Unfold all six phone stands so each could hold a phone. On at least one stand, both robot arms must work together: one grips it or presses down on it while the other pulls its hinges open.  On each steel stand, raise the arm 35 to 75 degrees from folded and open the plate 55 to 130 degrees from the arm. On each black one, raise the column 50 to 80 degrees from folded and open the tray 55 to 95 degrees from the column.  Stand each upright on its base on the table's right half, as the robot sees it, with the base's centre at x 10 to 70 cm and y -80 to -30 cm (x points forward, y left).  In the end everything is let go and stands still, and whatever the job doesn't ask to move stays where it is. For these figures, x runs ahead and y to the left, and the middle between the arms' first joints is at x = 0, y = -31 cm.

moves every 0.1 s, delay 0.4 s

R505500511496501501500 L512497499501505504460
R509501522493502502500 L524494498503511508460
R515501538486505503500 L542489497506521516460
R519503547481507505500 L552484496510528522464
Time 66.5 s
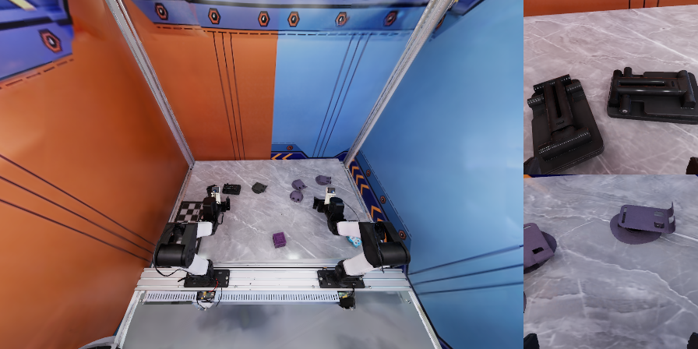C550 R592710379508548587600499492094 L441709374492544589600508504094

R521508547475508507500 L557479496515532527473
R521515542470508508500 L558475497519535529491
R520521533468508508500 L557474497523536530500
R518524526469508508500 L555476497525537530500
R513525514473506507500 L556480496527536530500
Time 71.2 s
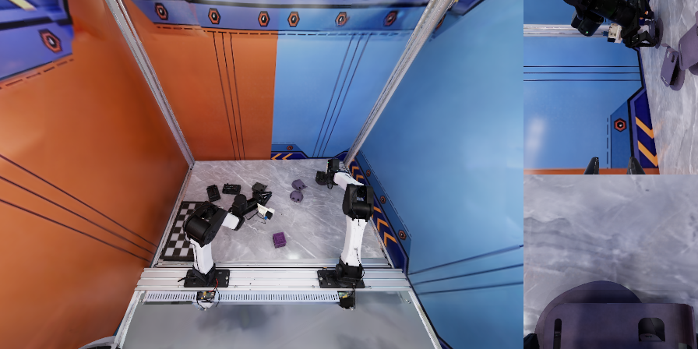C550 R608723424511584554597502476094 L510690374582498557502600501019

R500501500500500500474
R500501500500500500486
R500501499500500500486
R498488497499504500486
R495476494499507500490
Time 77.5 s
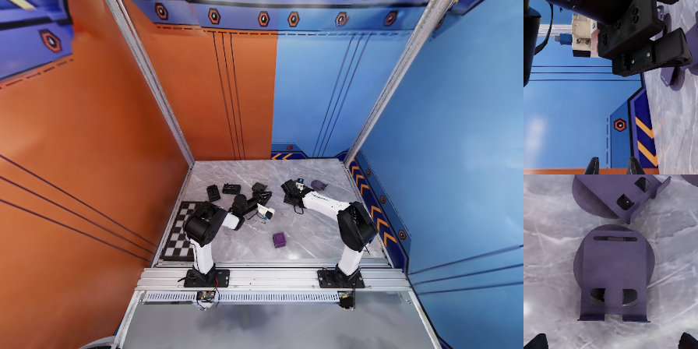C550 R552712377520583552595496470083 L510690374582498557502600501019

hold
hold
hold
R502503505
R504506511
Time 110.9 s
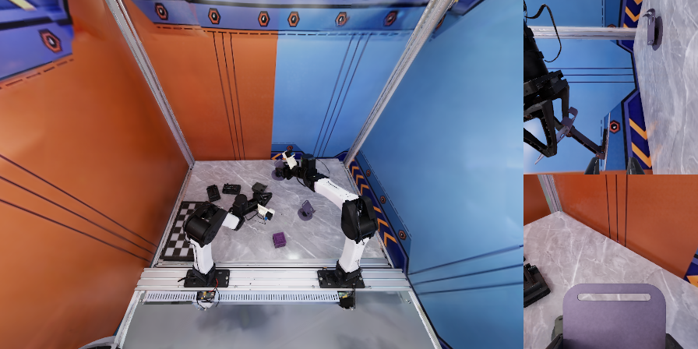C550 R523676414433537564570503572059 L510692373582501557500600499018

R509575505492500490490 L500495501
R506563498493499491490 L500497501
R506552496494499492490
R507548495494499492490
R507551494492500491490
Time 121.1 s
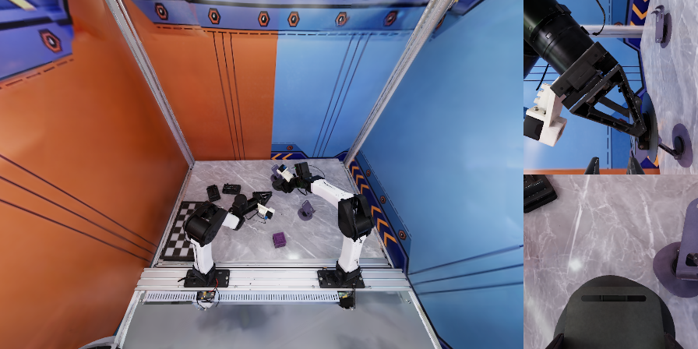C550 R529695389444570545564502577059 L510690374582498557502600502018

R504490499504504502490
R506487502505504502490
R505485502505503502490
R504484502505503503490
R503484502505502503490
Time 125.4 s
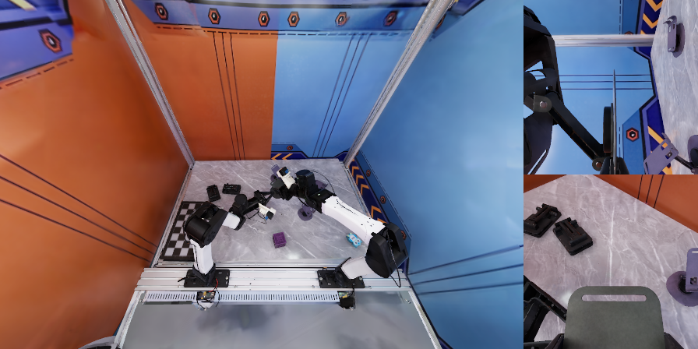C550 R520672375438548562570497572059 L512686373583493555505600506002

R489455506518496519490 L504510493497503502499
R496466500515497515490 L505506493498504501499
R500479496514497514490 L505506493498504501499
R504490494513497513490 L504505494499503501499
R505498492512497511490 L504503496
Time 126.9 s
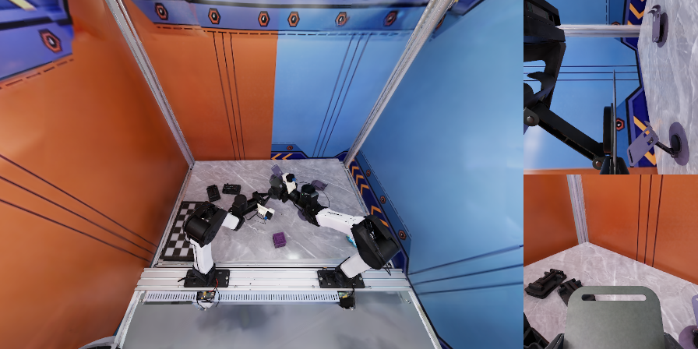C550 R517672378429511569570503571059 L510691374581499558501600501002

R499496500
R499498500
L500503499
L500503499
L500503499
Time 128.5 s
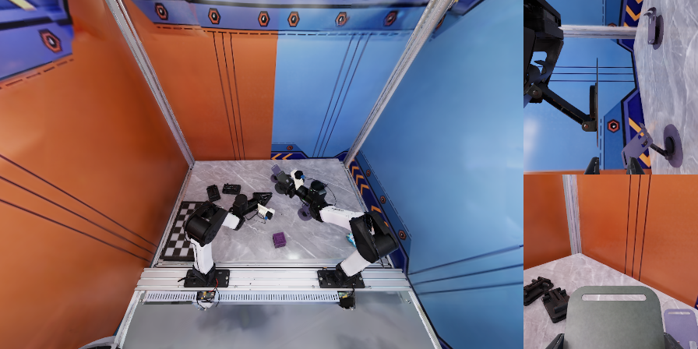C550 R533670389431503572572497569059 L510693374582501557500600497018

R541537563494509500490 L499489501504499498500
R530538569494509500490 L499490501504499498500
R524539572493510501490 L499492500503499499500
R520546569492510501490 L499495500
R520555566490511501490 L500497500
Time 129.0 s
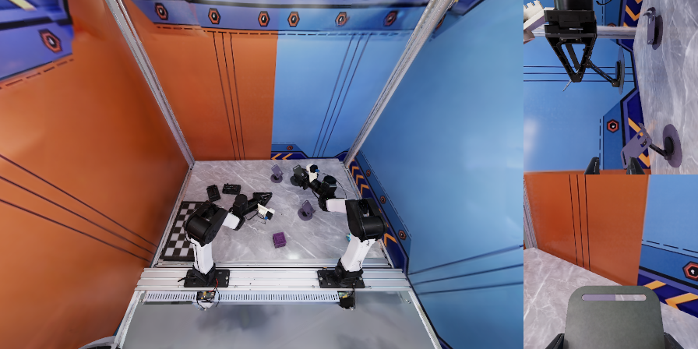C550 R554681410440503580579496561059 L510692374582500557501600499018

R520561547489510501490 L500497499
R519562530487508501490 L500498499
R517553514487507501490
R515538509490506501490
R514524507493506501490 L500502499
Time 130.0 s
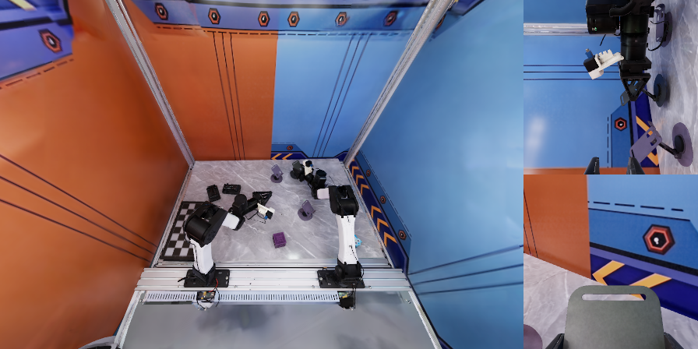C550 R558702438445503584584496555059 L510690374581498558502600501018

R512520505492505501490
R509518504492503501490
R504514502493502501490
R500507500496500501490
R498502500
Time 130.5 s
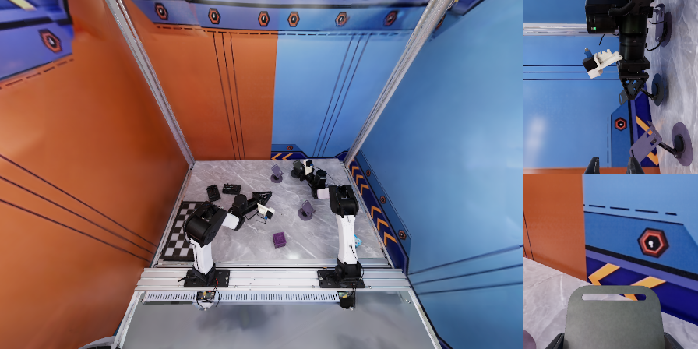C550 R560703439448504585585496552059 L510690374581498558502600502018

R498501499
R498501499
R498501499
R498501499
R498501499
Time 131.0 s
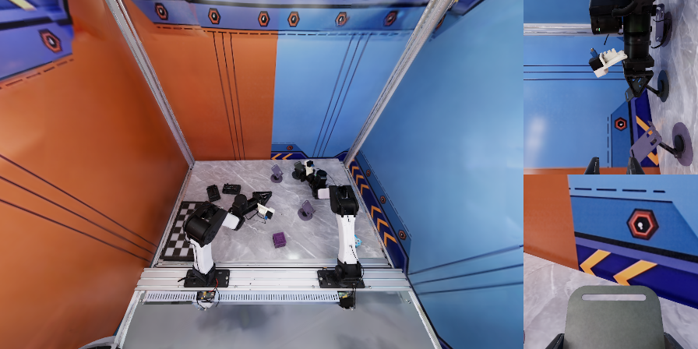C550 R562706440450508586586499551059 L510690374581498558502600502018

hold
R499501499499500500524
R500501500499500500524
R500501500499500500518
hold
R507497487
R514493475
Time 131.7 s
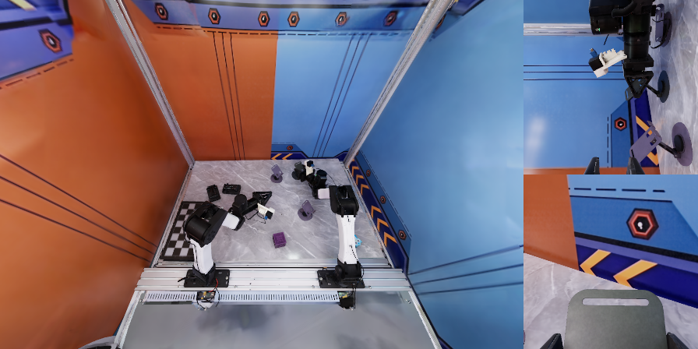C550 R562706440450508586586499551081 L510690374581498558502600501018

R523480463494500493500
R529456460493500485500
R534444467492498479500
R534453471489496475500
R537495468480492475500
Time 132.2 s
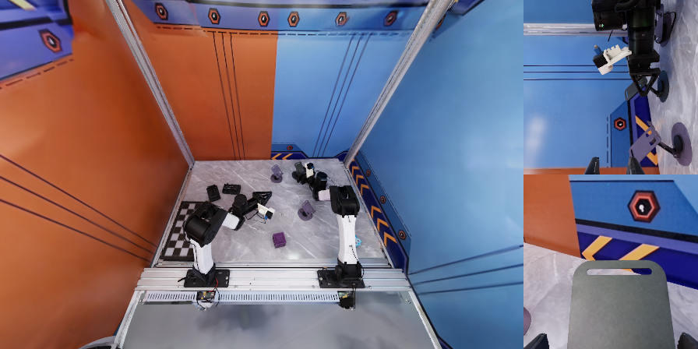C550 R565712433450516585587503550082 L510690374581498558502600501018

R540531464471490475500
R542549458467486478500
R542548453467483481500
R541542451470479487500
R541546448470476492500
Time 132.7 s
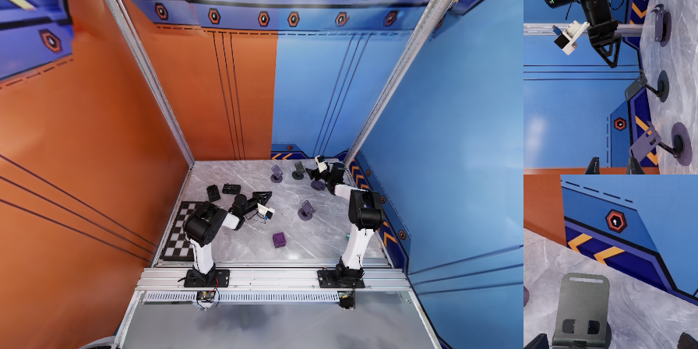C550 R582693425457537582585485551082 L510690374581498558502600501018

R533551449473478498500
R523549449476480503500
R503532458483484505500
R491514472491488506500
R484502483496491505500
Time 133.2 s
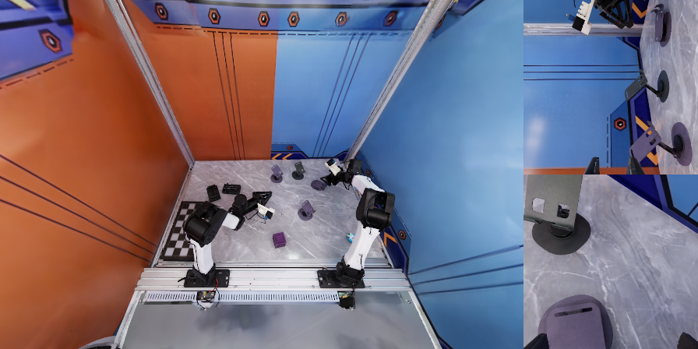C550 R606706415458569559573487567082 L510690374581498558502600501018

R485499489498493505500
R487498492499495505500
R488498493499496505500
R490498495499497504500
R493499496499498502500
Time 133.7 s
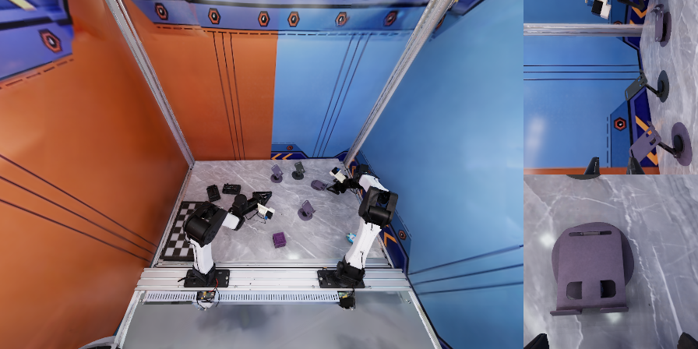C550 R610715406452575545567497575082 L510690374581498558502600501018

R496500497
R499500499
hold
hold
hold
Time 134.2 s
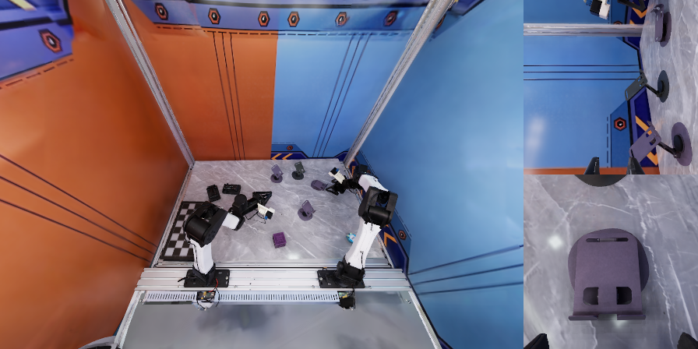C550 R607714404448574543564500577082 L510690374581498558502600501018

R496502503
R490504507
R481511513
R475517519499500499500
R476524521
R481531520498502499500
R492527518499503498500
R499520517500504497500
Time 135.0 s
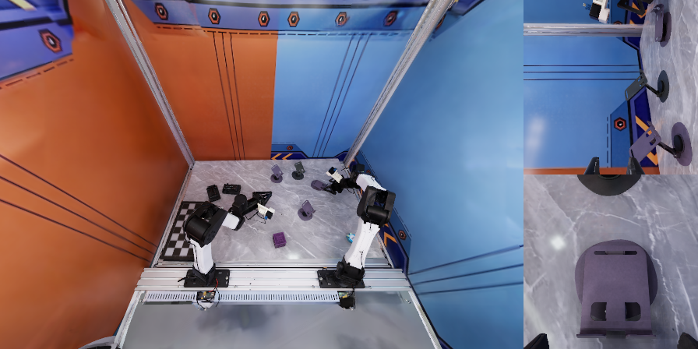C550 R601714407446573542562500579082 L510690374581498558502600501018

R504513513500505497500
R505513509499504497500
R506513506498504497500
R506513505498503497500
R506513504498503497500
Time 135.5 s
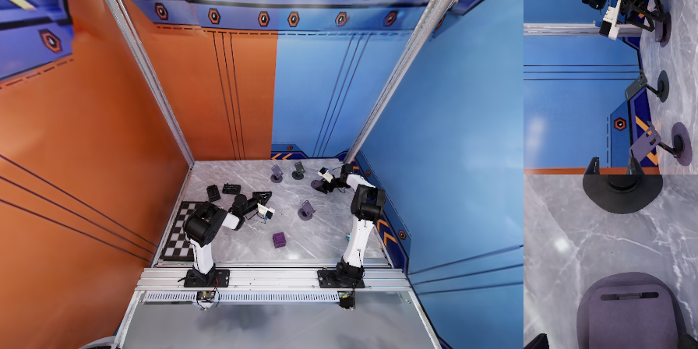C550 R593720411445572541560501580082 L510690374581498558502600501018

R506513504498503497500
R505509503498503498500
R503502504
R502498504
R501498502
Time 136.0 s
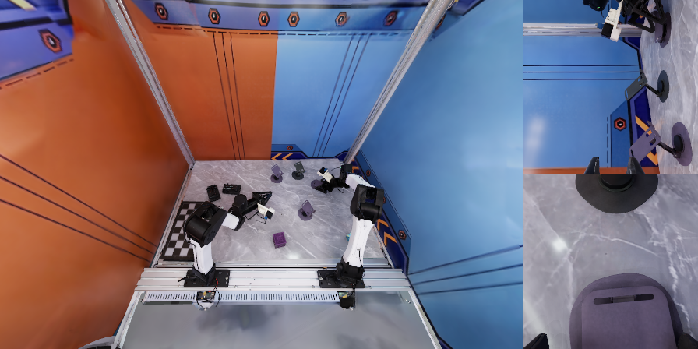C550 R594723411446574541562501579082 L510690374581498558502600501018

hold
hold
hold
R499500500501499500461
R499500500501499500461
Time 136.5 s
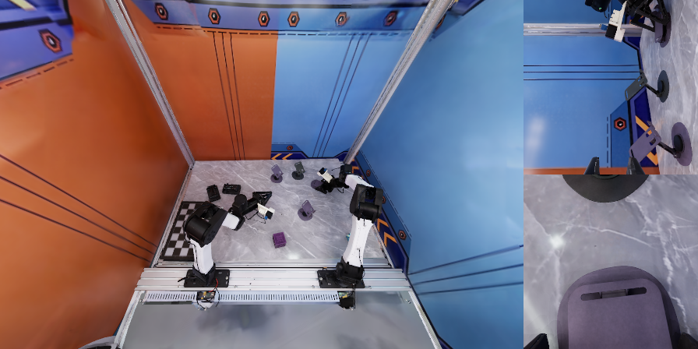C550 R595724412448575541563501577082 L510690374581498558502600501018

R499500500500499500479
R499500499500499500484
R499487499500499500484
R498474498500500500484
R482458491
R467443485
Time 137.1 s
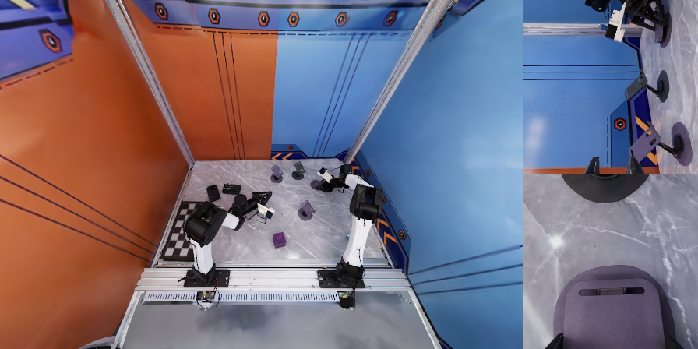C550 R595724413448575542563501577059 L510690374581498558502600501018

R449434476503501500490
R438430471504502500490
R436439468504504501490
R438450471504505500490
R441458471503507500490
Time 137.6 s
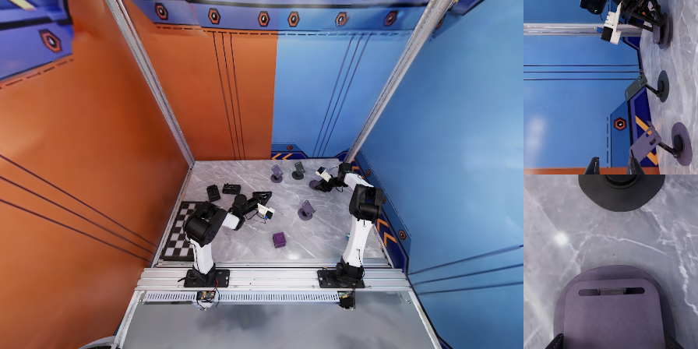C550 R587716408448577538562503578059 L510690374581498558502600501018

R441460473503508500490
R441458473504508501490
R441456474505509501490
R444458474506509501490
R447461475505509501490
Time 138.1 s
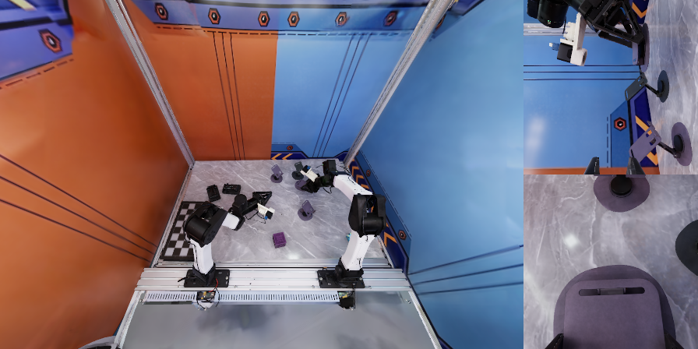C550 R558701393449578537561503579059 L510690374581498558502600501018

R460468480505509502490
R472474485505509502490
R489478495505509502490
R501480502506508502490
R506480506507506502490
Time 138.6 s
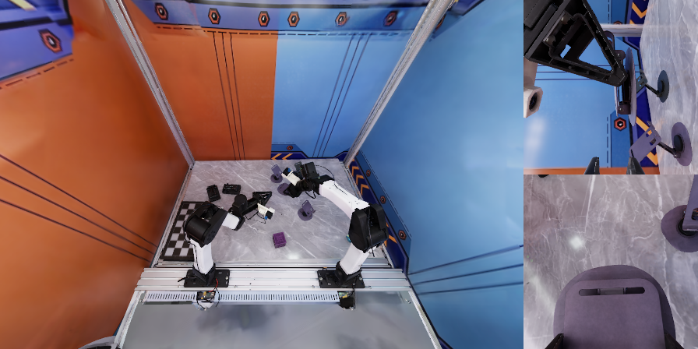C550 R530692379450579537562502579059 L510690374581498558502600501018

R505480505507504503490
R504479505507503503490
R504479505507503503490
R503480505507503503490
R502486504505502502490
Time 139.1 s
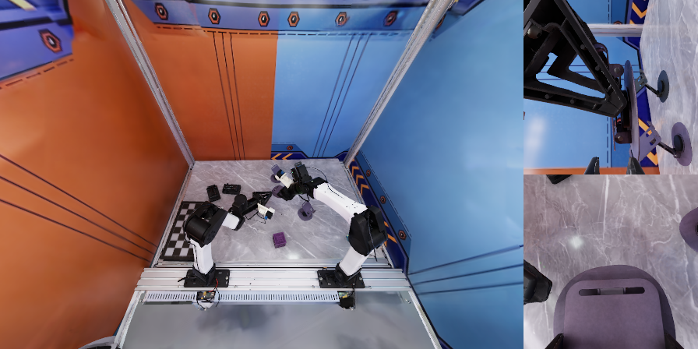C550 R527691377453580538565502576059 L510690374581498558502600501018

R502494503
R501501502
R501504501
R500504500
R499503500
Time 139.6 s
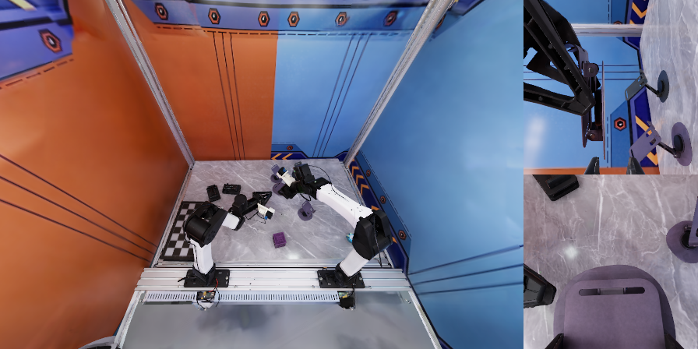C550 R527685378452575545567499574059 L510690374581498558502600501018

R499503500
R499503500
R499503500
R499503500
R499503500
R499503500
R499503500
R499503500
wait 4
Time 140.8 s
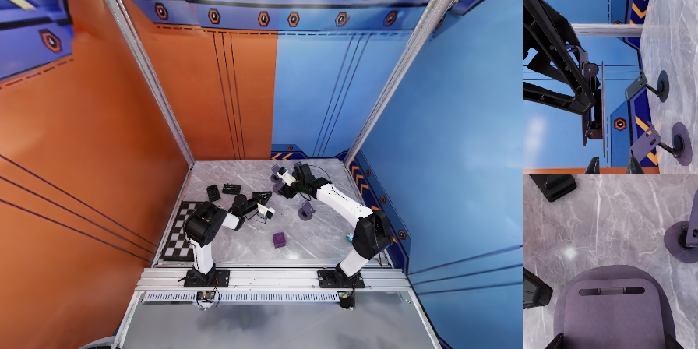C550 R528686378452576545567499574059 L510690374581498558502600501018

R493501489
R486504478
R482504475
R481497476
R485487486503499503490 L500497501
R486486488503498505490 L500496501
R486486488502496506490 L501496501
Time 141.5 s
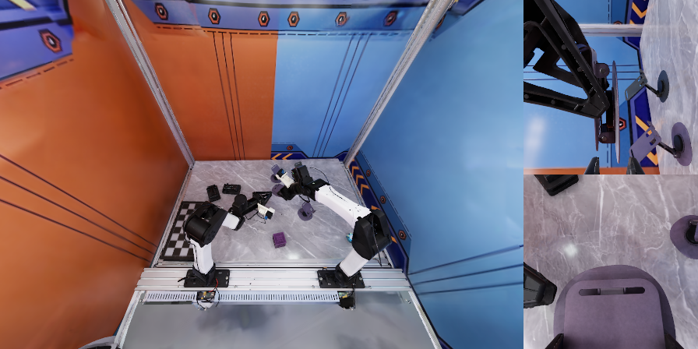C550 R526691375455578543568499573059 L510691374581499558501600500018

R486486488502495506490 L501496501
R486486488502495505490 L501496501
R486486488502495505490 L500496501
R487487489501495505490 L501497501
R487489491501495505490 L502498500
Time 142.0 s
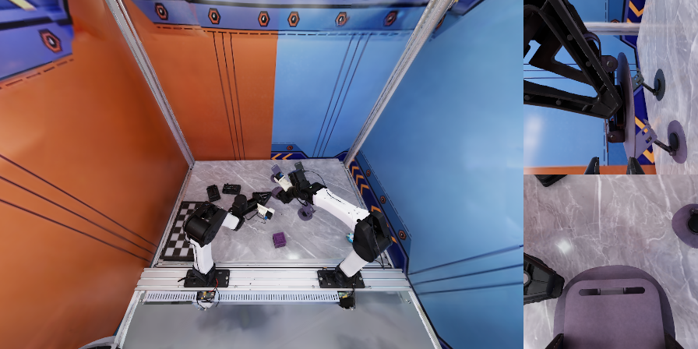C550 R526691374459579546571496570059 L509691374581499559501600500018

R489494494500495504490 L504499498
R491497496499496504490 L505499497
R492499497499496504490 L505499496500503500500
R492499497499496503490 L505499496500504500500
R492499497499497503490 L506499496500504500500
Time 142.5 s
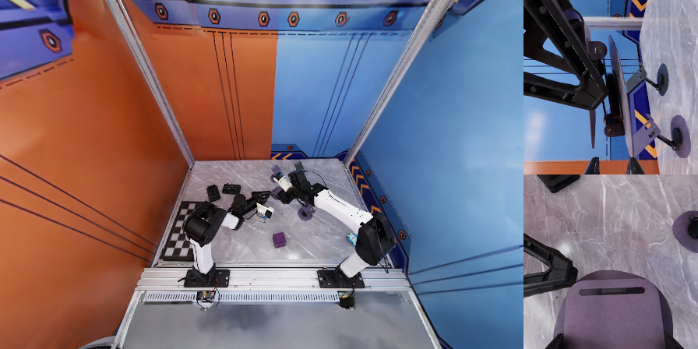C550 R524688372457577547570495571059 L508690375579498561501600501018

R493499498499497503490 L507499495500504500500
R494498498499497503490 L507499495500504500500
R494499498500497503490 L507499495500504500500
R498499499500497502490 L507499495500504500500
R501498501500498502490 L507498495500504500500
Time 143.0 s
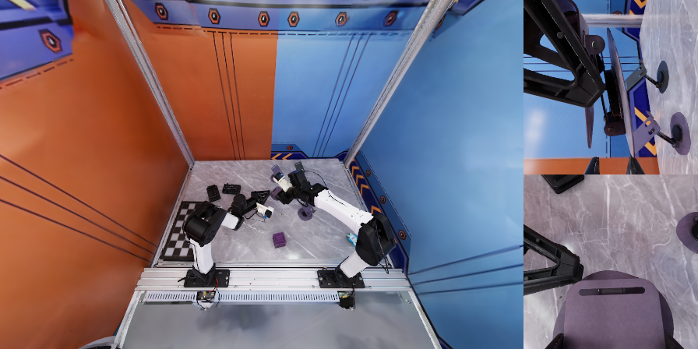C550 R524688372456577547570497572059 L508690376579498561501600501018

R507497505501498503490 L507497495501504499500
R514497508503498504490 L507498494501504499500
R514496514507499507490 L507498494501504499500
R514495521511500509490 L505499494500504500500
R509493525512501508490 L503500496
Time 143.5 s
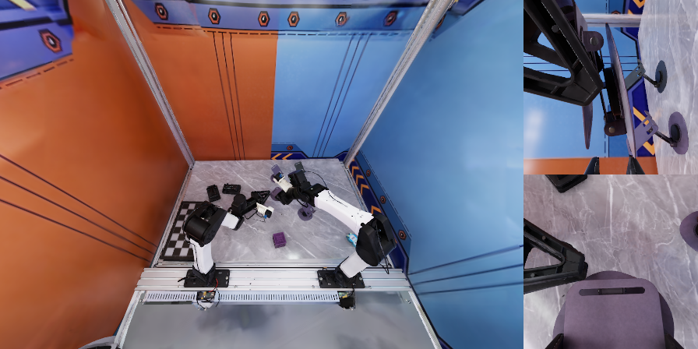C550 R524688371454577545569499573059 L508691376579499562501600501018

R506491527512502506490 L502501497
R505489524510503504490 L500502499
R508492522509504501490 L496505502
R509493521508505500490 L497506501
R510495519506505499490 L497507501498498501500
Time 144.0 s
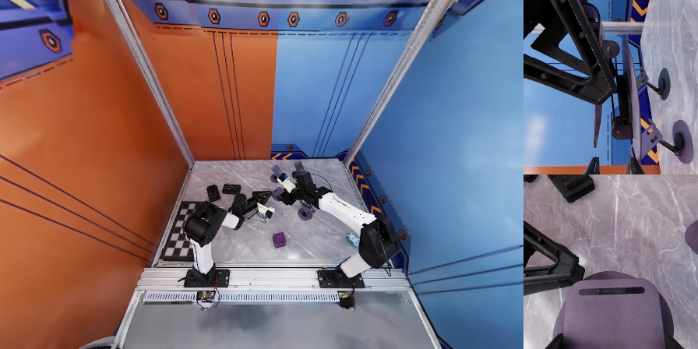C550 R525688372444569545565504576059 L510689374582497557502600503018

R512499517505506498490 L496507503497497501500
R513501516504506497490 L495507503498497501500
R513502515503506497490 L495507503498497501500
R512503513502506497490 L496507503498497501500
R511504510501505497490 L496507503498497501500
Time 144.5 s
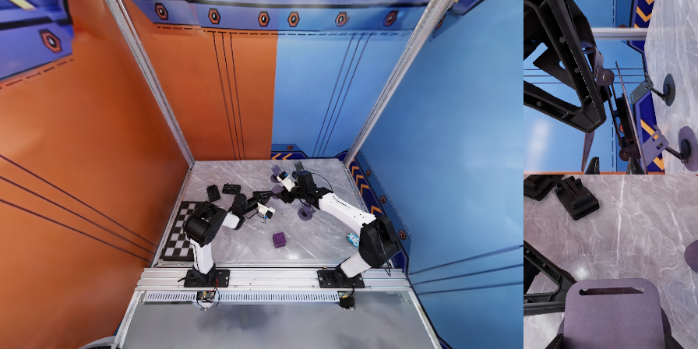C550 R523686374440565547564503577059 L511688374583496556503600503018

R507505506500503497490 L496505503498498501500
R504506502499502497490 L497502503
R502506499498501498490 L498499502
R501504498 L500498501
R500503497 L500498501
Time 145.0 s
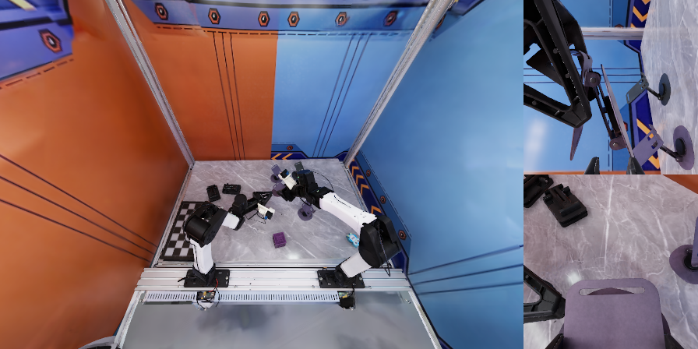C550 R526685378443563553567499574059 L510690374582499557501600501018

R500502497 L500498501
R500502497 L500498501
R500502498 L500497500
L500498500
L500498500
